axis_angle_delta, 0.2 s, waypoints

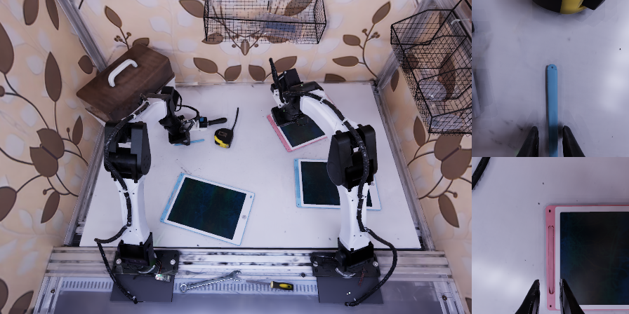R 486 -133 89, 33 15 -93, 39 -92 -1, 18. L 445 224 17, 5 -24 -97, -98 -19 0, 22. Camera -131 5 917, 49 3 -87, 2 -100 -2

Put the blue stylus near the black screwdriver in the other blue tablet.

right position: 0.1 0.1 0.1; rotation: 0.40 -0.89 -0.20 0.3; gripper: 1.7
left position: -0.5 0.0 -0.7; rotation: 0.04 0.59 0.80 1.2; gripper: 2.2
